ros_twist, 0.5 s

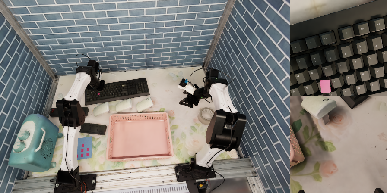R 361 -297 161, 33 58 -75, 87 -50 0, 73. L 535 209 65, 22 -5 -97, -15 -99 1, 23. Camera -119 -46 904, 57 -4 -82, -9 -100 -1

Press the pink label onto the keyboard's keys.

right_twist: {linear: {x: 0.000, y: 0.000, z: 0.000}, angular: {x: 0.00, y: 0.00, z: 0.00}}
right_gripper: {position: 0.073}
left_twist: {linear: {x: -0.002, y: 0.001, z: -0.022}, angular: {x: 0.01, y: 0.02, z: -0.01}}
left_gripper: {position: 0.024}
